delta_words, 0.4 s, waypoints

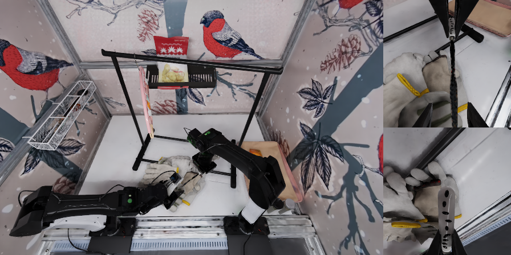R 45 726 339, -9 99 -10, 63 -2 -78, 14. L -65 731 257, 62 59 51, 63 1 -78, 41. Camera 873, 0 76 65, 100 1 0

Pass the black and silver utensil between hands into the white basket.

R left 3 up 7 near 1 cw 1 tipleft 1 close 14 L right 24 up 8 away 15 tipaway 2 tipright 3 close 1
